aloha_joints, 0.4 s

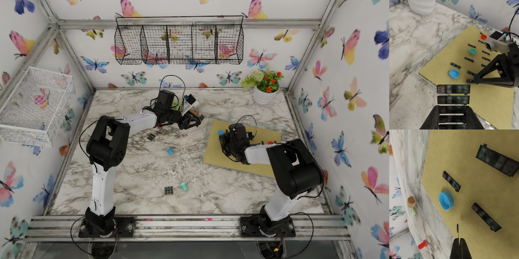R joints 20 97 37 17 -3 87, 372 -161 41, 67 29 -68, -63 -27 -73, 1. L joints -26 125 88 -5 47 15, 429 -39 117, 14 -87 -47, -92 -29 27, 31. Camera -142 -29 878, 57 0 -82, 0 -100 0
[-0.453, 2.182, 1.529, -0.080, 0.816, 0.257, 0.33, 0.348, 1.700, 0.651, 0.290, -0.046, 1.520, 0.01]

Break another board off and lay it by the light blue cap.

[-0.453, 2.182, 1.529, -0.080, 0.816, 0.257, 0.22, 0.347, 1.705, 0.644, 0.293, -0.047, 1.514, 0.00]
